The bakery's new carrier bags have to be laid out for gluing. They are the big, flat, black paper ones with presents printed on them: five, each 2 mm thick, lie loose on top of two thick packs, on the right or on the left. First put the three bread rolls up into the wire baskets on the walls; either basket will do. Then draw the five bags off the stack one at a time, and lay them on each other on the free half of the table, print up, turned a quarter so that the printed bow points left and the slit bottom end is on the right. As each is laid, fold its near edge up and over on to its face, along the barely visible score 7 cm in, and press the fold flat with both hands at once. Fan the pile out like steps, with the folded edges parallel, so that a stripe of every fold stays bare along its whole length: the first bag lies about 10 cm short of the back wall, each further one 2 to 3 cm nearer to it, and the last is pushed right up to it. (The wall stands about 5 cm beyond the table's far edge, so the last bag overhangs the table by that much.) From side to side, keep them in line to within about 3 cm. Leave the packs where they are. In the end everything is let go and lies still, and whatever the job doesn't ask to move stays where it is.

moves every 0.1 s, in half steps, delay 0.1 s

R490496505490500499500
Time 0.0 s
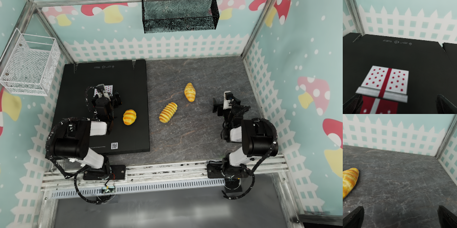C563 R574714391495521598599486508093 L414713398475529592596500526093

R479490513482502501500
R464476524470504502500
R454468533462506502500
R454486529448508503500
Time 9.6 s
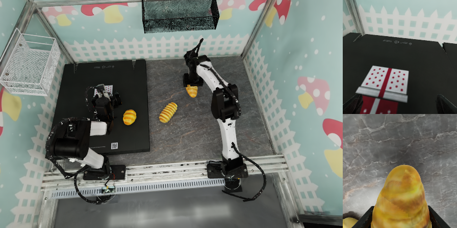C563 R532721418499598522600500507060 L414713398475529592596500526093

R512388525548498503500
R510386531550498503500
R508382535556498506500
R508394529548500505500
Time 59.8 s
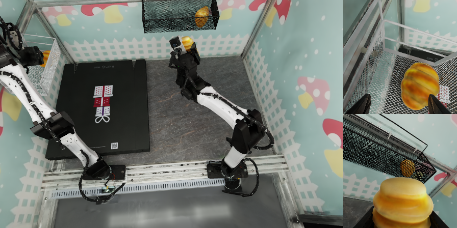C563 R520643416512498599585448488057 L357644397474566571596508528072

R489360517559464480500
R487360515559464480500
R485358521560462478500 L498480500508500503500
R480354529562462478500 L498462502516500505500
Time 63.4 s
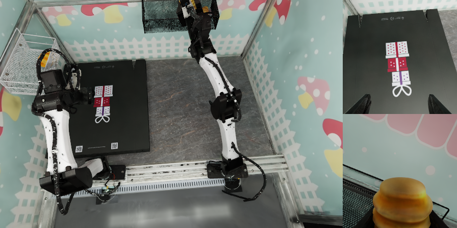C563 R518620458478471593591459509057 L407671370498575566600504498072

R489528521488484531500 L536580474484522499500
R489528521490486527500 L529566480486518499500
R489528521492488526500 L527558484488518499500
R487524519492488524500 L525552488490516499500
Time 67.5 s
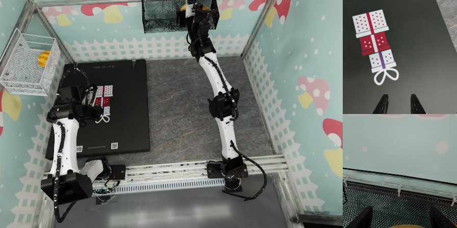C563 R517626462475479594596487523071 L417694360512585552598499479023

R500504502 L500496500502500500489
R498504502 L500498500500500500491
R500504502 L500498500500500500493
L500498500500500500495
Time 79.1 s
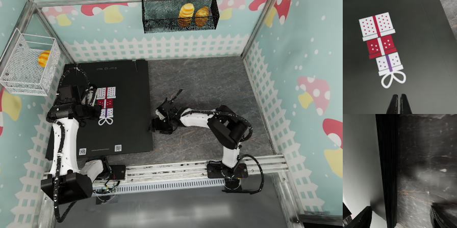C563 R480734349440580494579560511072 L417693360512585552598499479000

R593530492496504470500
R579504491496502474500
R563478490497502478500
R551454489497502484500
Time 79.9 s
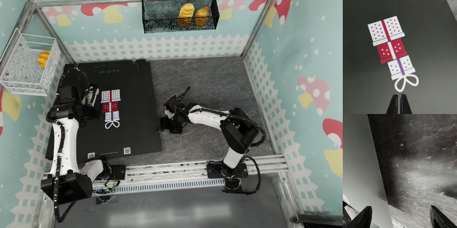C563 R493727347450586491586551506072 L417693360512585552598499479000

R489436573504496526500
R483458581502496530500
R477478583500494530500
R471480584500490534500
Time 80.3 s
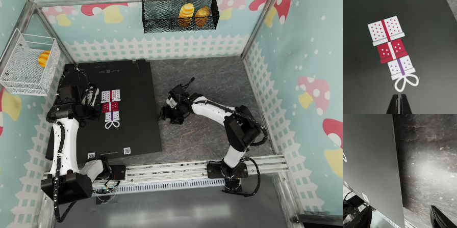C563 R493720358441580492581559503072 L417693360512585552598499479000

R464472590504490536500
R464464596508490539500
R462462596507492541500
R464464592507492541500
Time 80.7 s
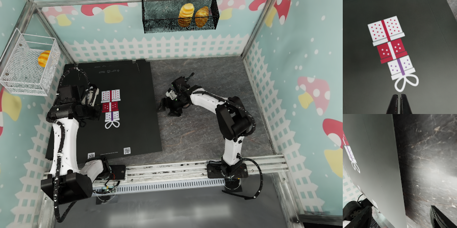C563 R490721372431572489572569501072 L417693360512585552598499479000

R466466592507492541500
R468466592508492539500
R468464592508492539500
R468464592508492539500
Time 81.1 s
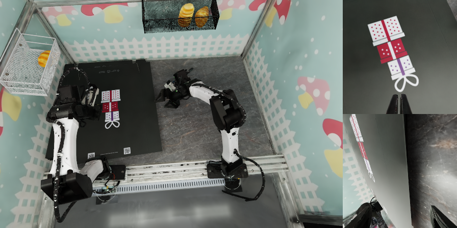C563 R486721386421560489561579500072 L417693360512585552598499479000

R470466588508492539500
R473470580506492536500
R480470561504494530500
R481482543504494524500
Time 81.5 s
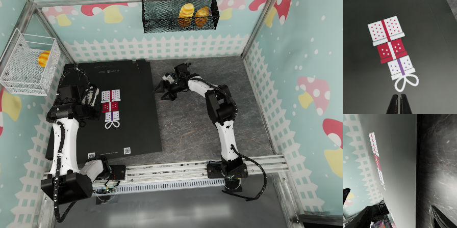C563 R482721399413548488548587500072 L417693360512585552598499479000

R484488531505496518500
R482496527507496516500
R487494523507498512500
R489492519507498510500
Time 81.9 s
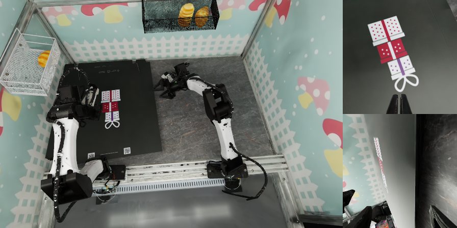C563 R481723403411543487543590500072 L417693360512585552598499479000

R491490515507498510500
R489490513507498510500
R489496511507498508500
R489502509506498506500
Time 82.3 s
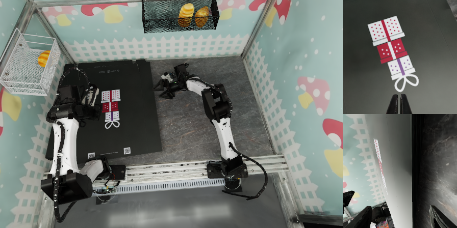C563 R480724404410541487542591500072 L417693360512585552598499479000

R492506507506496506500
R494502506506498506500
R496496506506498506500
R496490506506498506500
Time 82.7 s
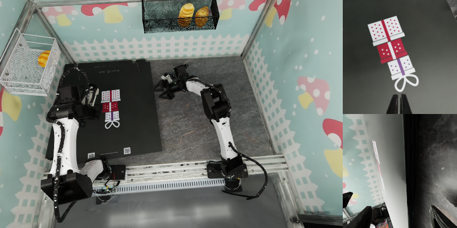C563 R480726405410541487541591500072 L417693360512585552598499479000

R496490506506498506500
R496490504504496504500
R496490504504498504500
R496492504504498504500
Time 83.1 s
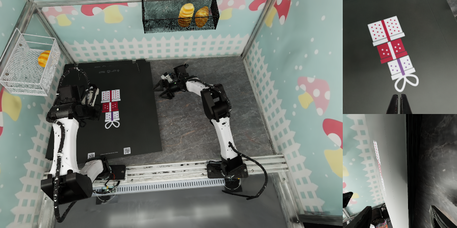C563 R479726405409540488541591501072 L417693360512585552598499479000

R498492504
R498494504
R498496502
R498496502
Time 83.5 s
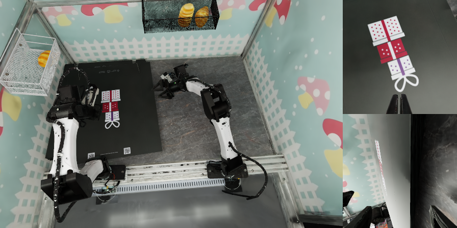C563 R479726405409539487539592502072 L417693360512585552598499479000

R500498502
R500498504
hold
hold
hold
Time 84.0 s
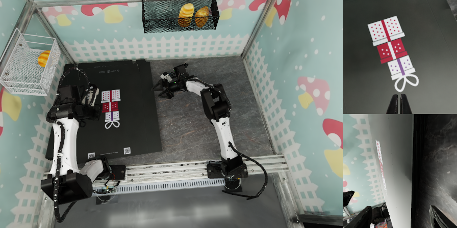C563 R479725405409539488539592503072 L417693360512585552598499479000

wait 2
R492500494500496500500
R485500489500494500500
R477500489
R473504484
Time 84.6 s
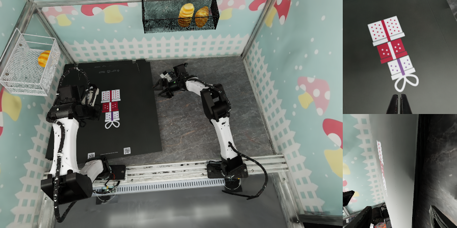C563 R478725406409539487538592505072 L417693360512585552598499479000

R473504484
R483504491
R486502497
R486500501
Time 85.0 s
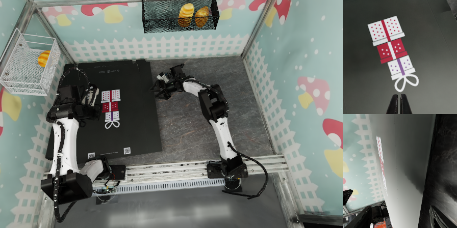C563 R475725403409538485538592505072 L417693360512585552598499479000

R482500501
R478502499
R484504499
R490504501
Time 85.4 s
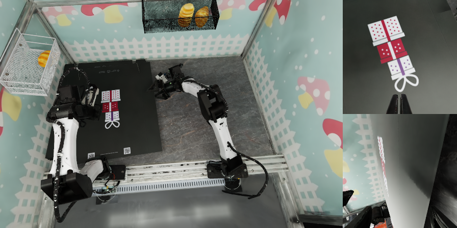C563 R472725403409538484537593505072 L417693360512585552598499479000

R496504506
R500504506
R500504506
R500504506
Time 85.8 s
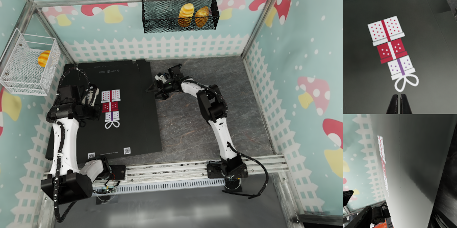C563 R472725403409538484537593505072 L417693360512585552598499479000

R500504506
R500504504
hold
hold
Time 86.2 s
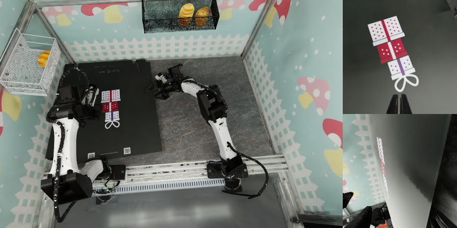C563 R472725403409539485539592504072 L417693360512585552598499479000

hold
hold
hold
R500502498500500500460
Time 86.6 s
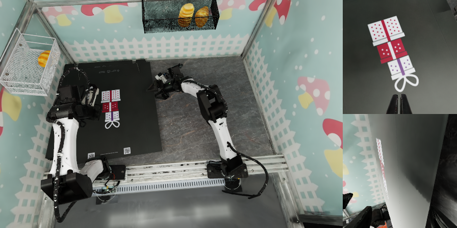C563 R472725404409539486539592504072 L417693360512585552598499479000

R500502498500500500460
R500504498500500500460
R502504498498498500467
R502502498498498500476
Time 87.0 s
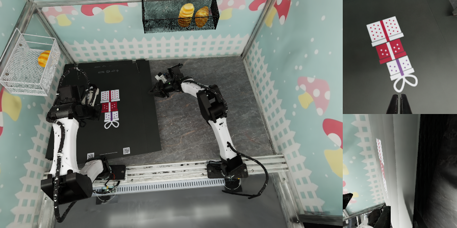C563 R472725404409539486539592504014 L417693360512585552598499479000

R504500498
R508510497494502496500
R506506496494502496500
R529502492495508490500
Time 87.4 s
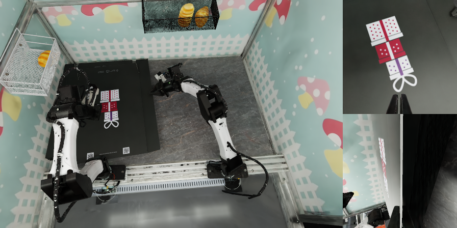C563 R471724404409538486537593506002 L417693360512585552598499479000

R551498487495512482499
R579492481496520472499
R598486478494526466499
R601486484494526466499
